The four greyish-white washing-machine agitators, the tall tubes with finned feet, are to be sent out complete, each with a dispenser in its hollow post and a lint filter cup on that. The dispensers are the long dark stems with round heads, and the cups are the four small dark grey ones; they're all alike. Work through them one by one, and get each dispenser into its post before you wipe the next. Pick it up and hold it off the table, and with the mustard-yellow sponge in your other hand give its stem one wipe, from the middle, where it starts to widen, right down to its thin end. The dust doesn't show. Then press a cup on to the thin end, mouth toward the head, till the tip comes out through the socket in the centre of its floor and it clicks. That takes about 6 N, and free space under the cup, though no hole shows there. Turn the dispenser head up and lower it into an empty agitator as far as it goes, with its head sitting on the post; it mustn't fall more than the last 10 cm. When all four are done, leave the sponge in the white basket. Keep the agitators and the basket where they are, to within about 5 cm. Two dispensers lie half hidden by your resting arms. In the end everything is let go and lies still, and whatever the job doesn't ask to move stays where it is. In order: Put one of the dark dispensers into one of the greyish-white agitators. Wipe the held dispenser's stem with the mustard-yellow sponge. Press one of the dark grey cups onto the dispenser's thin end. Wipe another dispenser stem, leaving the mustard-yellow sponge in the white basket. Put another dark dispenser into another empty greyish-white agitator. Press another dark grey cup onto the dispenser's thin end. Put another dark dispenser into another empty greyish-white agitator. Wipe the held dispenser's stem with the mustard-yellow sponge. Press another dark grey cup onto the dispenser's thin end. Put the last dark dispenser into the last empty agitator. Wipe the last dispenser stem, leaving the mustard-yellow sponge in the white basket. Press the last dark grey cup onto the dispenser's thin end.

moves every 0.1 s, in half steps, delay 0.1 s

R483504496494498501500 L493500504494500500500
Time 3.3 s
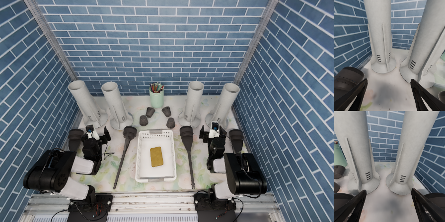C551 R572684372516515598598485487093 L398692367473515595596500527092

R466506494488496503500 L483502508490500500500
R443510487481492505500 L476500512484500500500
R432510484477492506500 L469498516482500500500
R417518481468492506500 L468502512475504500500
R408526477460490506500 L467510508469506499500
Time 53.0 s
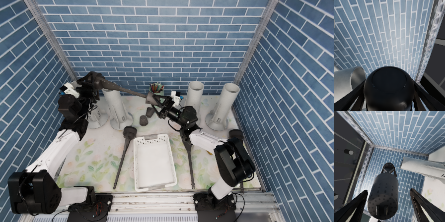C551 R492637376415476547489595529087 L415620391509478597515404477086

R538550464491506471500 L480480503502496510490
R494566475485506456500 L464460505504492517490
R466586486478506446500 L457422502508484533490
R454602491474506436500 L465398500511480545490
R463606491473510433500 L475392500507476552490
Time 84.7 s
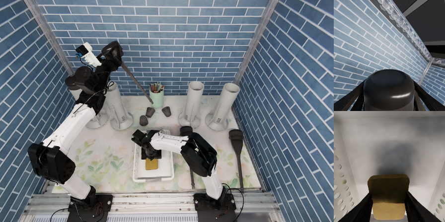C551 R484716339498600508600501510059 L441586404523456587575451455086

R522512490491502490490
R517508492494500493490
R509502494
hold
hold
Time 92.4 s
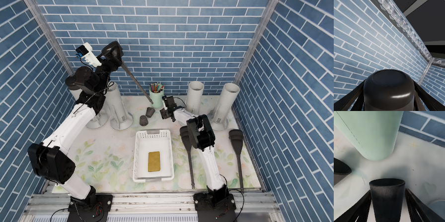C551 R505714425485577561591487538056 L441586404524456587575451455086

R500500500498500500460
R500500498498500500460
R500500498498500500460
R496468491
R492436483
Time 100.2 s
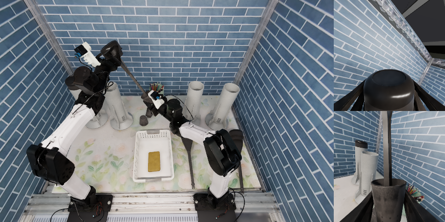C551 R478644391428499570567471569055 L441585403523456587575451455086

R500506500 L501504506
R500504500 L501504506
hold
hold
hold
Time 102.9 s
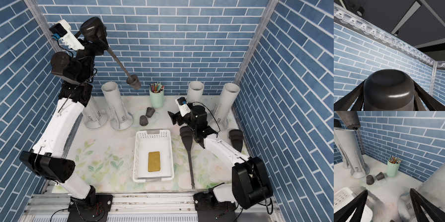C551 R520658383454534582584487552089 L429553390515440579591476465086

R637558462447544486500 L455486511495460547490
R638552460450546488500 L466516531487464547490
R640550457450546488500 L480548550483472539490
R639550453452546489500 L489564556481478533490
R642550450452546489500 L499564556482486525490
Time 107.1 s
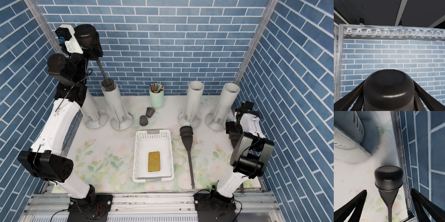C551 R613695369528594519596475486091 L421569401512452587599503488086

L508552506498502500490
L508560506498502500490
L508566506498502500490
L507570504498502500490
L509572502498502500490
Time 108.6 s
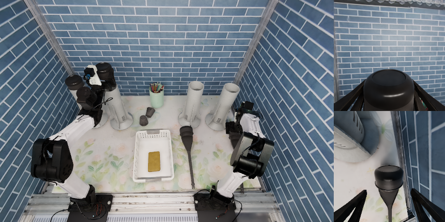C551 R612695369528594519596475486091 L422614407512461591599502488086

L508526492
L507532496
L508538498
L508544500
L509546502
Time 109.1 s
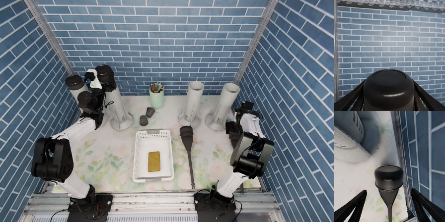C551 R612695369528594519596475486091 L421617406512458590599502488086

L509544502
L509534502
L506526500
L508518498
L508516498
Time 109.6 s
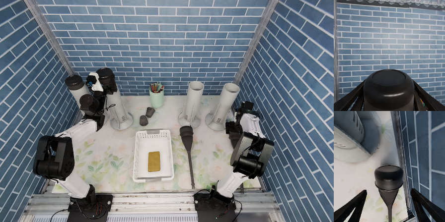C551 R612695369528594519596475486091 L421621406512459590599502488086

L508516500
L508516500
L506516500
L504514501
L504510501
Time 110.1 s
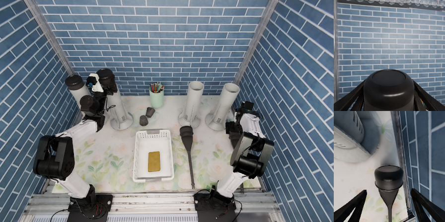C551 R612695369528594519596475486091 L421623406512459590599502488086

L504504501
hold
hold
hold
hold
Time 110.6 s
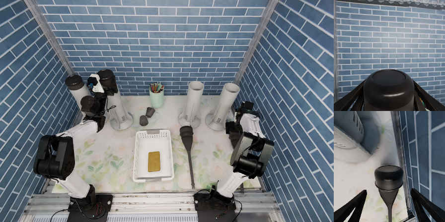C551 R612695369528594519596475486091 L422623406512459590599502487086

hold
L500500500498500500514
L500500500498500500506
L500500500498500500506
hold
hold
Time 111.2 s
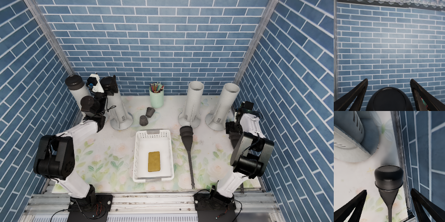C551 R612695369528594519596475486091 L422623406512458590599502487091

hold
L497498478
L495490456
L491480414
L488468385
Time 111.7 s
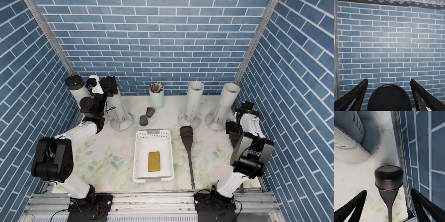C551 R612695369528594519596475486091 L421622401512460591599502487091

L514498398483504496500
L541532426463506491500
L565580461442508490500
L567622481426506492500
L560646485419502495500
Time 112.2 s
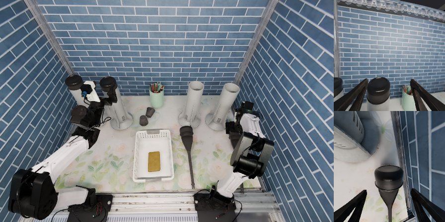C551 R612695369528594519596475486091 L431620383518471594598495480091

L556652478418500500500
L555642464420498503500
L552628454425498504500
L551614446429498505500
L550608442432496507500
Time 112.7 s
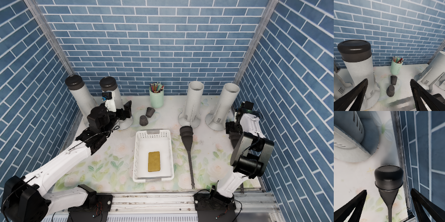C551 R612695369528594519596475486091 L448645376525518595596486478091

L551608438432496509500
L554614437430496509500
L556622437427494512500
L557624432425492514500
L556620426428488516500
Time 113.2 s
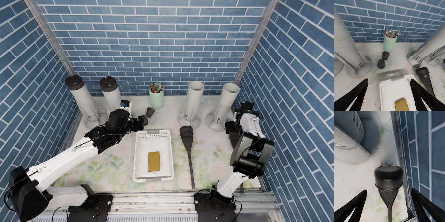C551 R612695369528594519596475486091 L464663363527556578596481480091

L555616421430486515500
L546614412431484519500
L543612407429482520500
L538610402429482522500
L530610398429480522500
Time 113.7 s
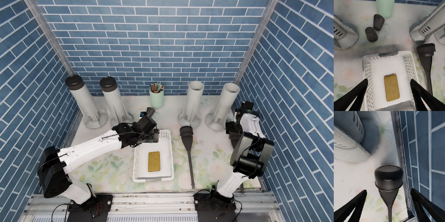C551 R612695369528594519596475486091 L480683349518585549598484491091

L517610403435480522500
L509608411442480523500
L498598435455484519500
L493590456466486514500
L487558474480490509500
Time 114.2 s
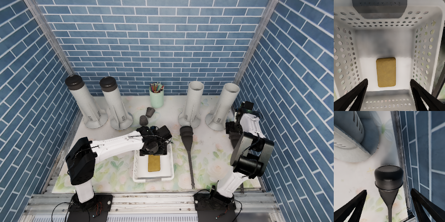C551 R612695369528594519596475486091 L485702335506598521600493503091

L485538483487494507500
L483524488492496508500
L483520490494498508500
L481520490492498510500
L481520490492498510500
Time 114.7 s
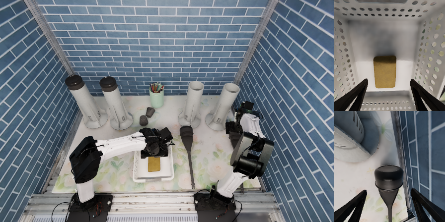C551 R612695369528594519596475486091 L486705334507598519600492505091

L481518490494498510500
L483514490494498508500
L488506493497500505500
L493502498
hold
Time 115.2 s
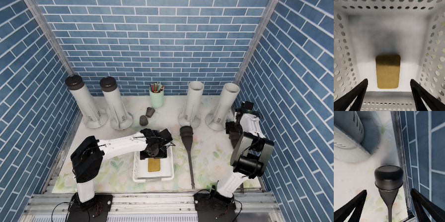C551 R612695369528594519596475486091 L484707333503599516600496506091

hold
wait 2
R505516505 L499516502
R511530510501500504500 L500534506502500501500
R516546515 L500548510
R517554518 L506550515
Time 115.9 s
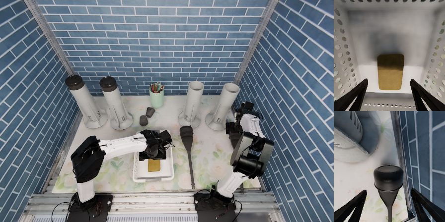C551 R614697369528594518596475485091 L482711332500599514600499506091

R509542518 L510532516507502496500
R507534521 L513524519509502494500
R507528521504496501500 L514518521509502494500
R509530518 L510520522507502496500
R506530515 L507518519506500499500
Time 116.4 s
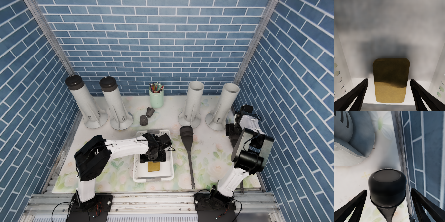C551 R616704371527595518596475486091 L483718332501599515600498506091

R505528513 L505510519506500499500
R503524514 L504504517506500499500
R503526514 L502500516506500499500
R505528511 L502500516506500499500
R505526511 L502500516
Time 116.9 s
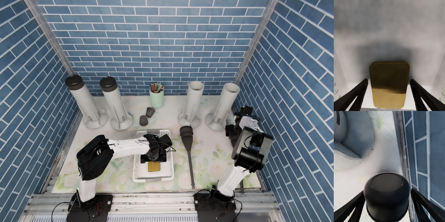C551 R617707372527594518596475486091 L483719333501599515600498506091

R502520510 L499500515
R502514508 L499500515
R500512508 L499500511
R500510506 L500500506
R500510506
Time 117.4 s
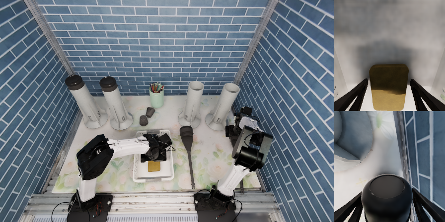C551 R617709373527594519596475486091 L483719334502599517600497506091

R499512504
R499510504
R499506502
hold
hold
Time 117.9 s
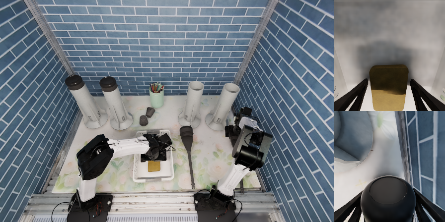C551 R617710373526595519596476486091 L483719335502598517600497506091

hold
hold
R500500500500500500460 L500500500500500500460
R500500500500500500460 L500500500500500500460
R500500500500500500460 L500500498500500500460
R500500500500500500460 L500500500500500500460
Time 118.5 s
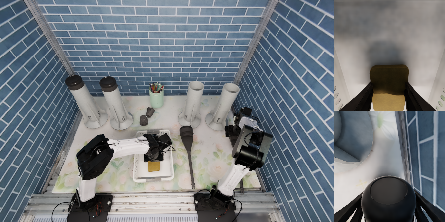C551 R617710373526595519596476486086 L483719335502598517600497506059

R500500500500500500460 L500500500500500500460
L500500498500500500460
R495468495
R487438491
R475388483502500501490
R469340481508500500490
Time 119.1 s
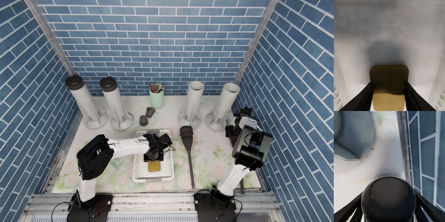C551 R616709371524596515597478487086 L483719335502598517600497506059

R454312482530496505490
R437314477546492509490
R416342469555486515490 L502464501
R407368467559482521490 L502430501500500498490
R401386475559478522490 L498374509503506489490
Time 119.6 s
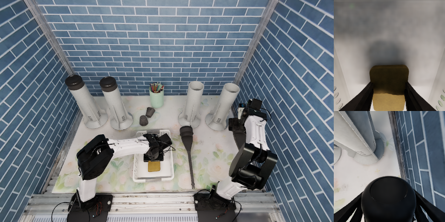C551 R606677367519589541598485488086 L483718334500599516600499506059

R402384487565476521490 L496328516507510478490
R399376498568472518490 L479308522515518461490
R394366506572470517490 L466314521520524450490
R386358514572468517490 L456346513528532448490
R377356518571464520490 L459374508533540449490
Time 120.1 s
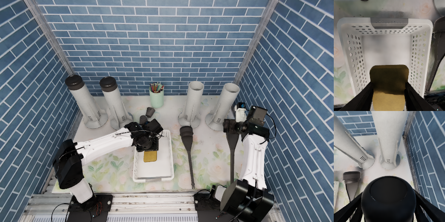C551 R588658362501570571600499500086 L476688339522594527598478498059

R370352524563464523490 L473388509544546452490
R370348526560464526490 L485384514554550452490
R369342528553466530490 L498370517566550457490
R369330528551468533490 L505356519573550463490
R369316528550470537490 L531336523572548476490
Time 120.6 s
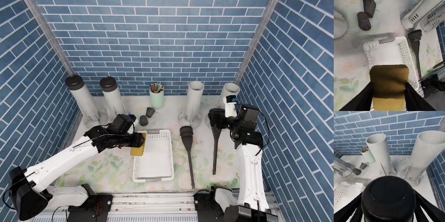C551 R562639366473548583596512524086 L466671341549576543587462468059

R371318530547472540490 L547322525567546488490
R373326529540474544490 L570316526556540501490
R375330527536476545490 L582316523547534507490
R375328521536478547490 L578338507538528513490
R378324516537480549490 L560360500533522517490
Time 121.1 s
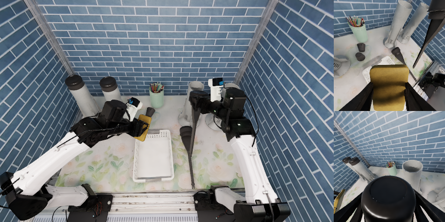C551 R535617373447527580584528546086 L479639348560560552576477439059

R391330510537484549490 L534372496534518514490
R403334508537486549490 L521374493537518509490
R424346502536490547490 L520408507534514506490
R439354496535492543490 L530436521531512501490
R468378489531498534490 L539472532520510499490
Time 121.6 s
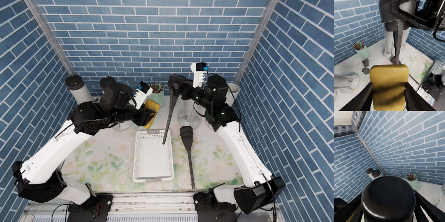C551 R513601377433507574570541559086 L485621349560555557571495430059

R492396483529502526490 L546484534516508496490
R507410480525504518490 L548476536514506490490
R510420481522504515490 L545466532515506486490
R507426480520502514490 L543456531517504484490
R507426480520502514490 L540454527516504482490
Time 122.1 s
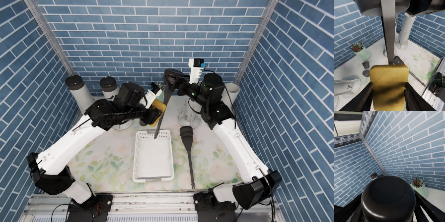C551 R511597378433500574567543561086 L492629356558559556570499428059

R507434480519502512490 L533448519516504482490
R506450482515500509490 L523446511517504484490
R502466483510498506490 L520448505515504484490
R500474484507498504490 L517450504513504485490
R501482485505498503490 L515454502511504487490
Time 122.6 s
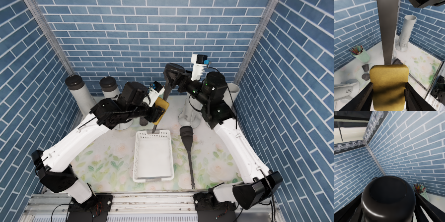C551 R512590377435493575567541562086 L494628358559556558570499429059

R501486487 L515456501511506487490
R500492490 L515462501510506489490
R497502495 L513472501506504490490
R493510498496496499490 L509480502504502493490
R492516500493496498490 L507486502502502493490
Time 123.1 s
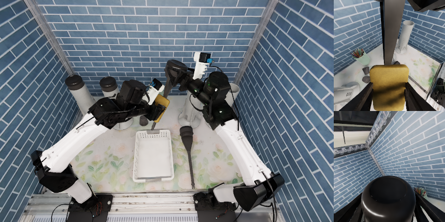C551 R513586375436488576567539563086 L495624358561553559569499428059

R492520502493496498490 L507490502
R492520502493496498490 L507492502
R492520502493496498490 L506492500
R492520502493496498490 L506494500
R492520502493496498490 L506494499
